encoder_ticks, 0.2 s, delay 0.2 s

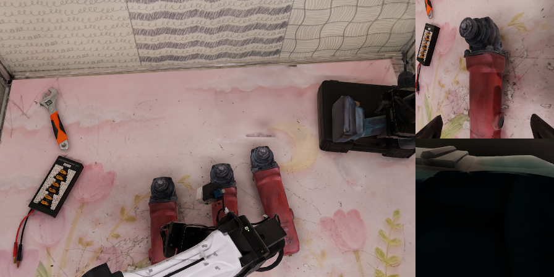R joints -11 145 143 -78 -15 80, 524 -360 94, 21 22 -95, -98 1 -21, 60. L joints -59 110 81 -76 -42 -60, 254 105 111, 45 50 -73, 7 -84 -54, 88. Camera 59 60 899, 46 0 -89, 0 -100 0
1921,3697,3672,1160,1878,2953,60,1382,3300,2971,1183,1571,1361,88

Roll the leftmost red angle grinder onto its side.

1921,3708,3681,1130,1884,2952,93,1382,3300,2971,1183,1571,1361,89
